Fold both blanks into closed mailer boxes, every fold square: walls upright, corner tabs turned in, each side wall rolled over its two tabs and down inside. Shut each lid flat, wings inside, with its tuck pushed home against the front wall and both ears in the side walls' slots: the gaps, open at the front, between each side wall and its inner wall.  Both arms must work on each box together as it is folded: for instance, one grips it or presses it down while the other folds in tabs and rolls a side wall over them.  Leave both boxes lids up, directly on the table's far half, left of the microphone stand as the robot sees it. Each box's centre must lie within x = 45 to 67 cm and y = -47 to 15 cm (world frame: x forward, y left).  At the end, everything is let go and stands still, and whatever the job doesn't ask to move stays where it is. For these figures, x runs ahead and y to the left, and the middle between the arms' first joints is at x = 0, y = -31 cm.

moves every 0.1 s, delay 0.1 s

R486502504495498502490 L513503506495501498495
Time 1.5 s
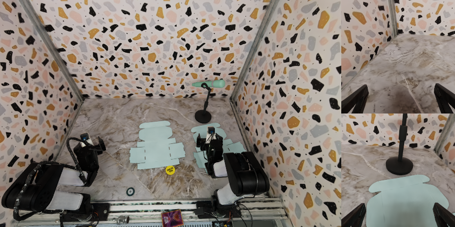C550 R563695377504528596600492498093 L398691363456523587590508544092

R471505508490497504490 L526506512490503495495
R466503510489497504495 L529505515490503494500
R466501511486498506490 L529506515487502493495
R469507509481499506490 L528514511482501492495
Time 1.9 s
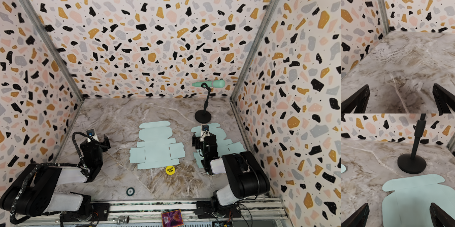C550 R552696380497537593600495506079 L407691369462531587593508537086

R465510509478498507486 L532516512479502491493
R462512507476498507490 L533517512477502491495
R462516505474497507486 L533522510475502491492
R461522502472497507490 L535526507473503491495
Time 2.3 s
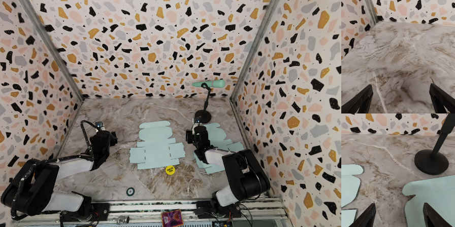C550 R539694386489552585599504511060 L418691376470549582595505532077

R460524501471496507486 L537526506473504490493
R459522500472495507490 L538523506474504490495
R458520500472495507486 L538522506475505489492
R458518499472495507490 L538520505475505489495
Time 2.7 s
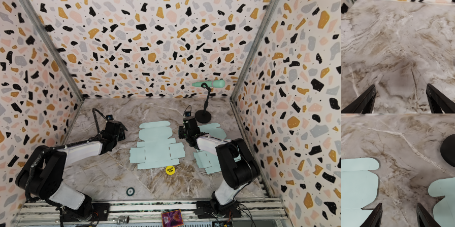C550 R525698390480570569598514515042 L431696383479568570597503526067

R457517498472494507486 L538520504475505490493
R457516497472494507490 L539518504475505490495
R457516496472494507486 L540518503474505490492
R459516494473494507490 L538518501475505490495
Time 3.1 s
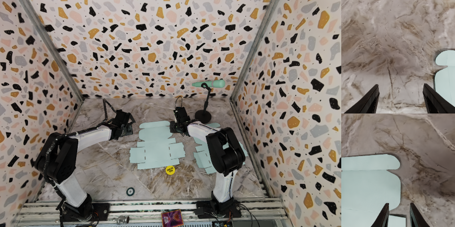C550 R511701394471581551596524516023 L443699389491582556598497520058

R472514490478495505495 L526515495480504493500
R476513488479496504491 L522514491481504494495
R478511489480496503491 L520512491481503495495
R476508493482496504495 L521510497483503495500
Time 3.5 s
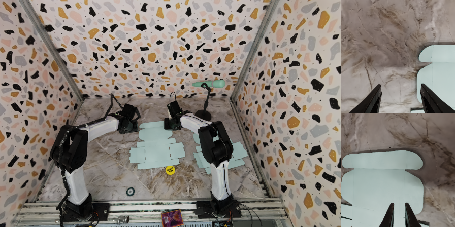C550 R502703396464587535593532515010 L451702392500590543598493517051

R481508490485496503500 L517509495486502496500
R486509487485497502490 L513510491486502496495
R488508489486497502491 L511509490487502497495
R488507491488497502500 L511507493488502497500
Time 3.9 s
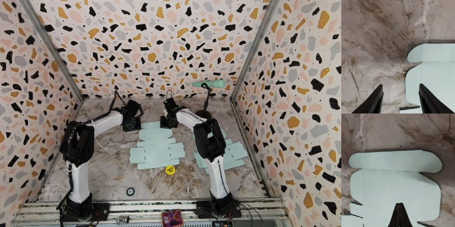C550 R496704396460588525592537514000 L456703394505594534598490515047

R488507491488497502500 L510507493489501498500
R489507490489497501500 L509507493489501498500
R489506491489497501500 L508507493490501498500
R489506490489497501500 L508507493490501498500
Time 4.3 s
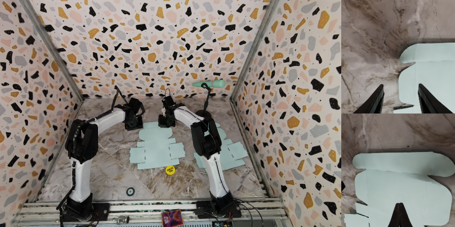C550 R493704397458589518591540514000 L459704395508596528598488514047

R492506489490498501500 L506506492491501499500
R495506489492498500500 L503505491493501500500
R498506488493499500500 L501505490494500500500
R498505490494499500500 L501504490495500500500
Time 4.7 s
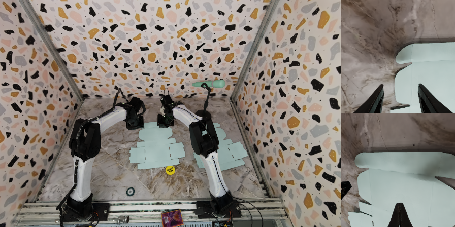C550 R492705397457589514590541513000 L460704395509596525598487514047

R498505491495499500500 L501504491495500500500
R498505492495499500500 L500504492495500501500
R498504493496499500500 L500504493496500501500
R498503495 L501503496
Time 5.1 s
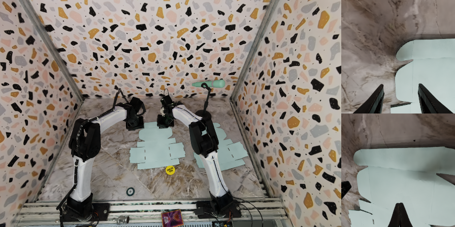C550 R491705395457590511590542512000 L460705394509597522598488514047

R499501497 L501502497
hold
hold
hold
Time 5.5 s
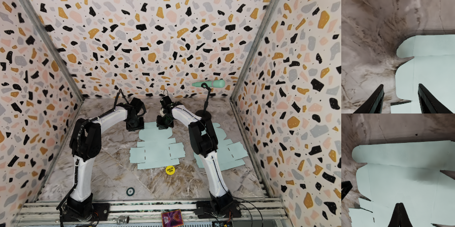C550 R491706394457590510590542512000 L460705393509597521598488514047

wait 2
R500508506 L500506515502499500500
R500517510 L501512528
R500519511 L500514530503499500500
R500519511 L498515528503499501500
R499513512 L494510524503499501500
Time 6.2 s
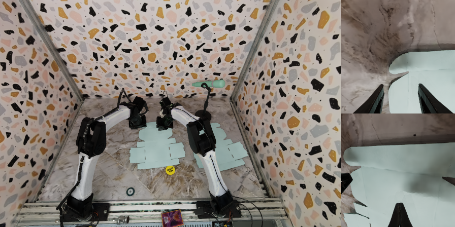C550 R491712395458591507591541511000 L463710400509597522598488514047

R499506513504499501500 L495505525505498500500
R500505510504499501500 L495506515504499501500
R501506507504499501500 L495509506503500501500
R502505506503499501500 L495508504
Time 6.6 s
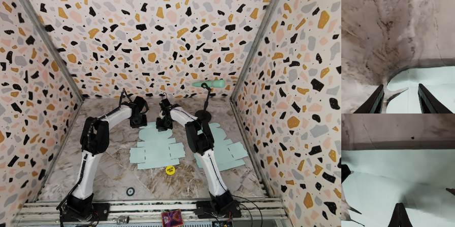C550 R490714397458590508590541512000 L463712405510596524598486515047

R504509504 L494509502
R505513502 L494509502
R506516501 L494509502
R507518500 L494509501
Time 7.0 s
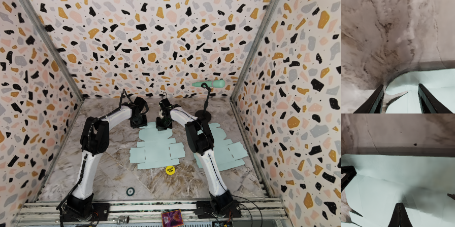C550 R489715398457590510590542513000 L463713405510596526598486515047

R507515500 L493512500
R507512500 L493515500
R507512500 L493513500
R507512500 L493512500
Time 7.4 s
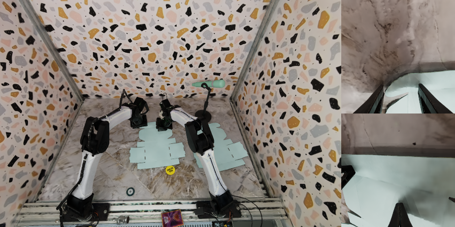C550 R489715398456589509589543512000 L463714405510596526598485515047

R507512500 L493513500
R507512500 L493513500
R507512500 L493513500
R507512500501500497500 L493513500
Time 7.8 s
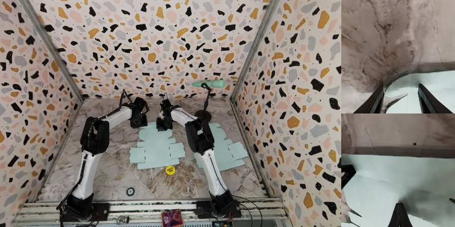C550 R489715398454588509589545513000 L463713405510596526598485515047

R507512500501500496500 L493512499
R507512500501501496500 L493513498
R507512500502501496500 L493513498
R507512500501500496500 L493513498
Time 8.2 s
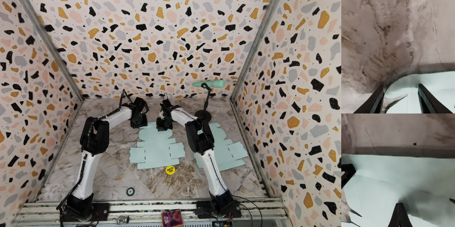C550 R489715398454588509588545513000 L463713406511596527598485514047

R507512500501500496500 L493512498498500502500
R507512500501500496500 L493512497498499502500
R507512500501501496500 L493512497498499502500
R507512500501501496500 L493513497498499502500
R507512500501501496500 L493503497498499502500
R507512500501500496500 L493493497498499502500
R507512500501500496500 L493491499498500502500
R507512500501500496500 L492489501498500502500
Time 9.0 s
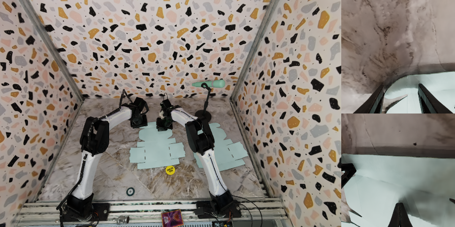C550 R489715398454588509588545513000 L463713406510596527598485514047

R507512500501501496500 L494491503
R507512500501501496500 L496494504
R507512500501500496500 L497498502
R507512500501501496500 L497500502
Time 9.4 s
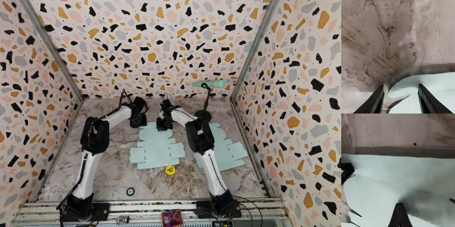C550 R489715398454588509588545513000 L462714406510596526598486515047

R507512500501500496500 L497502502
R507512500501501496500 L497504502
R507512500501501496500 L497504502
R507512500501500496500 L497504502
R507512500501500496500 L497504501
R507511500501500496500 L497504501
R507512500501501496500 L497504501
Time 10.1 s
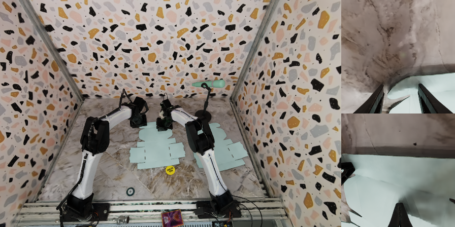C550 R489715398454588509588545513000 L462714406510596526598486515047

R507512500501501496500 L497504500
R507512500501501496500 L497504500
R507512500501501496500 L497504500
R507512500501501496500 L497504500
R507512500501500496500 L497504499
R507512500501500496500 L497504499
R507512500501501496500 L497504499
R507512500501501496500 L497504499
R507511500501501496500 L502502500
R507512500501500496500 L506500500
R507512500501500496500 L511500501
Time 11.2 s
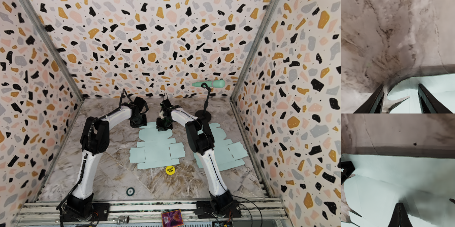C550 R489715398454588509588545513000 L462714407510596527598486514047

R507512500501501496500 L515500501
R507512500501501496500 L514499500
R507512500501501496500 L514498497
R507512500501500496500 L512495496
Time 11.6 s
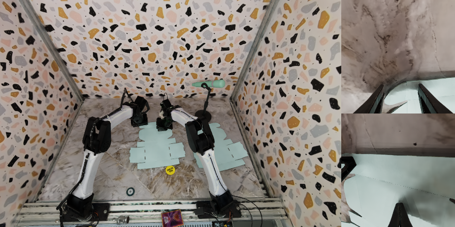C550 R489715398454588509588545513000 L463714409508596528598488515047

R507512500501501496500 L511492495
R507512500501500496500 L512491496
R507512500501501496500 L512490497
R507512500501501496500 L512488497498500502500
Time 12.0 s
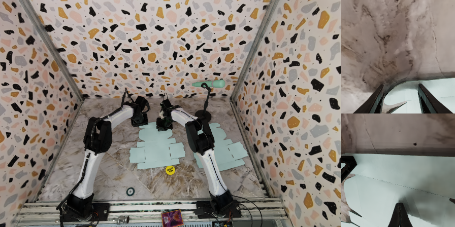C550 R489715398454588509588545513000 L463714409507596527598489515047

R507512500501501496500 L512487497498500505500
R507512500501500496500 L512486497498500508491
R507512500501500496500 L512485496498500509491
R507512500501500496500 L514484496499500508493
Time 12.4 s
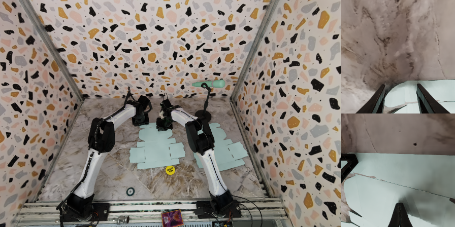C550 R489715398454588509588545513000 L463714409498597524599499516039

R507512500501501496500 L517484496500501506500
R507512499500501496500 L506484492500501503504
R507511499500500496500 L494484489
R507511499500500496500 L500487490500501499496
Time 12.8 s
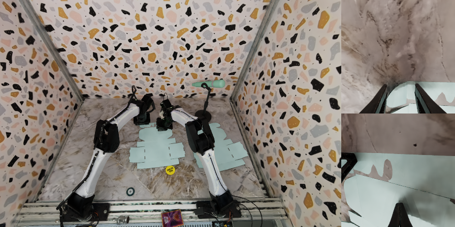C550 R489715398454588509588545513000 L463714410490597524599506516040

R507511499500501496500 L510488492500501498493
R507511499500501496500 L511489494499501499479
R507511499500501496500 L510488494499501499483
R507511499500501496500 L510488495499501498474
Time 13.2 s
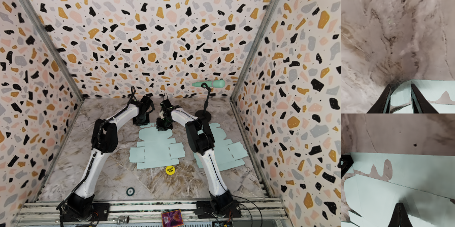C550 R489715398454588509588545513000 L461713409489596524598507516019

R507511499500501496500 L512492495499501497481
R507511499500501496500 L512497494498501497489
R507511499500501496500 L503506492496499500500
R507511499500501496500 L499506492495498501522
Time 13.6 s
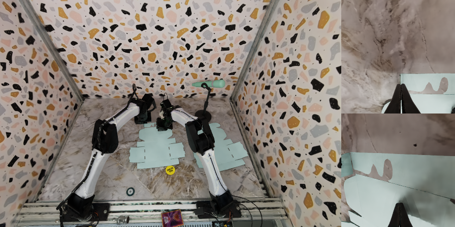C550 R489715398454588509588545513000 L466709409493596528599504513000

R507511499500501496500 L499505492495498501522
R507511499500501496500 L499482491497499500523
R507511499500501496500 L502447495502500498509
R507511499500501496500 L503454484502500494510
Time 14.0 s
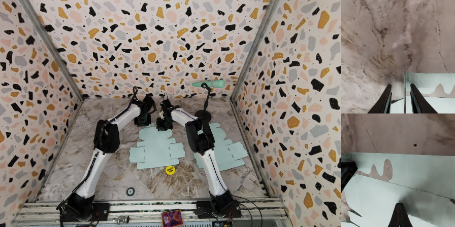C550 R489715398454588509588545513000 L464712406489598519599508514029

R507511499500501496500 L505469475502500491506
R507511499500501496500 L505481467501501488509
R507511499500501496500 L510475477505501484506
R507511499500501496500 L516467489510500481509
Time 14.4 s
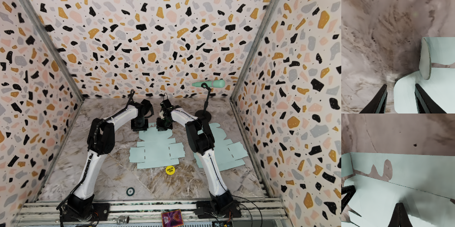C550 R489715398454588509588545513000 L461714392492599508599506514041

R507511499500501496500 L517465492510500481507
R507511499500501496500 L512473499510500483506
R507511499500501496500 L509481504510500486500
R507511499500501496500 L506486509509501489500
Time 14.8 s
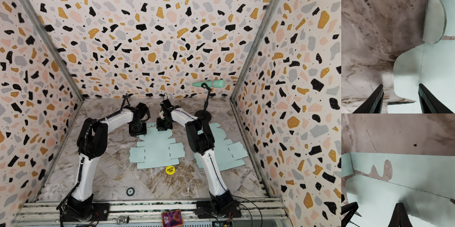C550 R489715398454588509588545513000 L462714385504600508599495516049

R507511499500501496500 L506482512510501491500
R507511499500501496500 L500500500500500500500
R507511499500501496500 L500500500500500500500
R507511499500501496500
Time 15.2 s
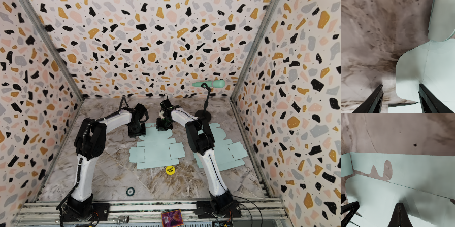C550 R489715398454588509588545513000 L462714385505600508598494517049

R507511499500501496500
R507511499500501496500
R507511499500501496500
R507511499500501496500 L503494505503501499500
R507511499500501496500 L505489508505502497500
R507511499500501496500 L507489512507502495500
R507511499500501496500 L509488515509503494500
R507511499500501496500 L510488517510503493500
R507511499500501496500 L510488518511503493500
R507511499500501496500 L510491518510503493500
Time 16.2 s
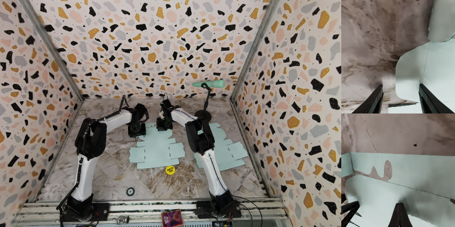C550 R489715398454588509588545513000 L462714386505600508598493517049

R507511499500501496500 L509494517510502494500
R507511499500501496500 L509494516509502494500
R507511499500501496500 L508497515509502494500
R507511499500501496500 L508499515509502495500
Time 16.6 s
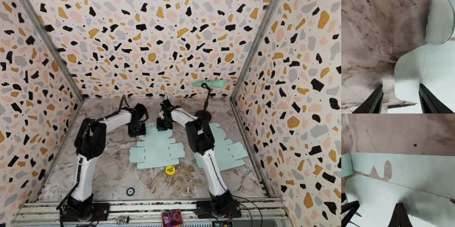C550 R489715398454588509588545513000 L462714386506599509598492516049

R507511499500501496500 L508499515509502495500
R507511499500501496500 L508499515508502495500
R507511499500501496500 L508499515508502495500
R507511499500501496500 L508499515508502495500
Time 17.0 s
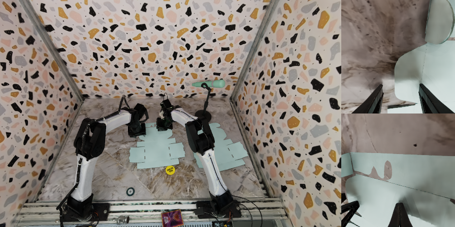C550 R489715398454588509588545513000 L462714386507599510598492516049

R507511499500501496500 L508499515508502495500
R507511499500501496500 L508499515508502495500
R507511499500501496500 L508499515508502495500
R507511499500501496500 L508499515508502495500
R507511499500501496500 L508499515508502495500
R507511499500501496500 L509499515508502495500
R507511499500501496500 L508499515508502495500
R507511499500501496500 L508499515508502495500
R507511499500501496500 L508499515508502495500
R507512499500501496500 L508491515508502495500
R507511499500501496500 L508483515508502495500
R507511499500501496500 L509485515508502495500
R507511499500501496500 L509487514508502495500
R507511499500501496500 L510489514508502495500
R507511499500501496500 L510492514508502495500
R507511499500501496500 L510495514508502495500
R507511499500501496500 L510498514508502495500
R507511499500501496500 L510498514508502495500
R507511499500501496500 L510500514508502495500
R507511499500501496500 L510503514508502495500
R507511499500501496500 L510502514508502495500
R507511499500501496500 L510502514508502495500
R507511499500501496500 L510502514507502495500
R507511499500501496500 L510502514507502495500
R507512499500501496500 L510502514508502495500
R507511499500501496500 L510502514508502495500
R507512499500501496500 L510502514507502495500
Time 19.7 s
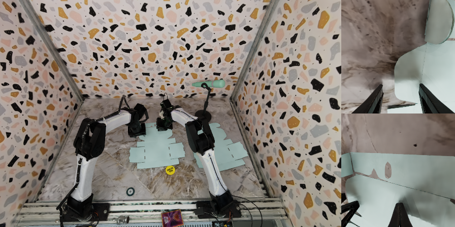C550 R489715398454588509588545513000 L462714386507599510598491516049

R507511499500501496500 L510502514507502495500
R507511499500501496500 L510502514507502495500
R507511499500501496500 L510502514507502495500
R507511499500501496500 L510502514507502495500
R507511499500501496500 L510502514507502495500
R507511499500501496500 L510502514507502495500
R507512499500501496500 L510494514507502495500
R507512499500501496500 L510486514507502495500
R507511499500501496500 L509486513507502495500
R507511499500501496500 L509486513507502495500
R507511499500501496500 L509488512507502495500
R507511499500501496500 L509491511507502496500
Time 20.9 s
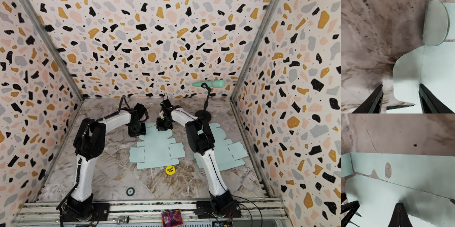C550 R489715398454588509588545513000 L462714387508599512598490516049

R507511499500501496500 L508494510506502496500
R507511499500501496500 L507497508505502497500
R507511499500501496500 L506497506504502497500
R507511499500501496500 L506500506504502497500
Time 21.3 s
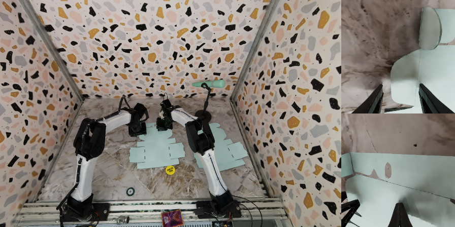C550 R489715398453588509588545513000 L463714388509599513598489516049

R507511499500501496500 L506502506504502497500
R507511499500501496500 L506502506504502497500
R507511499500501496500 L506502506504502497500
R507511499500501496500 L506502506504502497500
R507511499500501496500 L506502506504502497500
R507511499500501496500 L506502506504502497500
R507511499500501496500 L506502506504502497500
R507511499500501496500 L506502506504502497500
R507511499500501496500 L506502506505502497500
R507511499500501496500 L506502506504502497500
R507511499500501496500 L506502506504502497500
R507511499500501496500 L506502506504502497500
R507511499500501496500 L506502506504502497500
R507511499500501496500 L506502506504502497500
R507511499500501496500 L510500507504502497500
R507511499500501496500 L514498508504502497500
R507511499500501496500 L519498509504502497500
R507511499500501496500 L522498510504502497500
R507511499500501496500 L522496509504502497500
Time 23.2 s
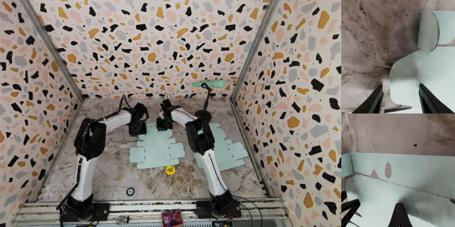C550 R489715398453588509588545513000 L464714389508599513598489516049

R507511499500501496500 L519495507504502497500
R507511499500501496500 L516493505504502497500
R507511499500501496500 L514490504503502496500
R507511499500501496500 L514490505503502496500
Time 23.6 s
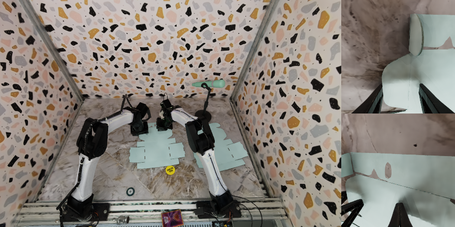C550 R489715398453588509588545513000 L465714389508599514598490516049

R507511499500501496500 L515490505503502496500
R507511499500501496500 L515488506503502499500
R507511499500501496500 L515485506503502503500
R507511499500501496500 L516484505503502505493
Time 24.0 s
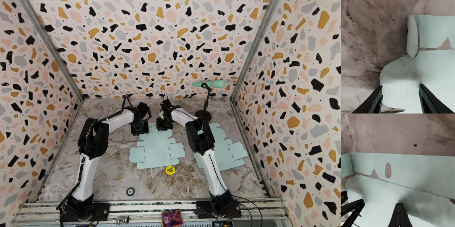C550 R489715398453588510588545513000 L466714390506599512599492515049

R507511499500501496500 L517483506503501506493
R507511499500501496500 L520483506504502505493
R507511499500501496500 L523483507505502503500
R507511499500501496500 L515483504506502500500
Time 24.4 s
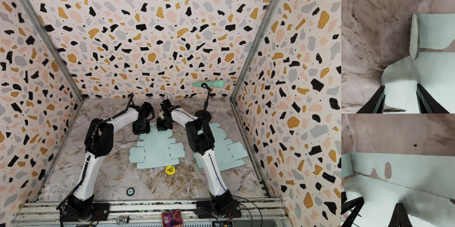C550 R489715398453588510588545513000 L465714390493599509599506516041

R507511499500501496500 L506482502506502497500
R507511499500501496500 L509485502506503495494
R507511499500501496500 L511487503506503495494
R507511499500501496500 L513487504505503495479
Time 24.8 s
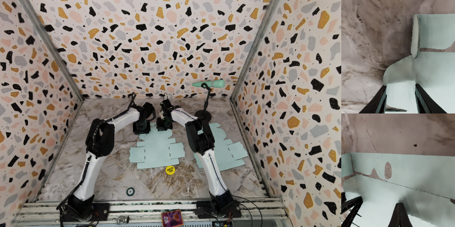C550 R489715398453588510588545513000 L465714390491599510598507516036

R507511499500501496500 L514487503505503495481
R516499500500501496500 L517487504505503494473
R524489501500501496500 L521488505505503493481
R529481501500501496500 L525490505505504491493
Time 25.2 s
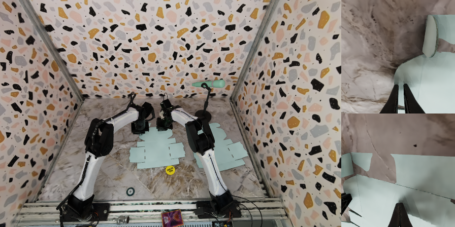C550 R489715398453588509588545514000 L464713390491599510598507516000

R533475502499501496500 L518490504505503494500
R535473501500502496500 L510490503504502496500
R530471501501501497500 L502490503503501498500
R523470501 L499489502
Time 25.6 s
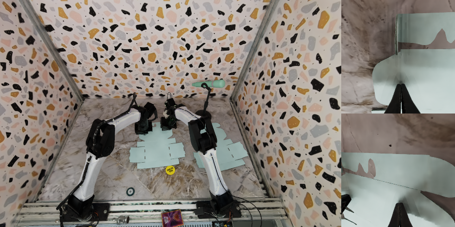C550 R498715399457590508590542511000 L469714390496599512599502514000

R517469500 L498489502
R514469500503499500500 L499489502
R513469501503499501500 L499490501
R513469501503500501500 L499493501
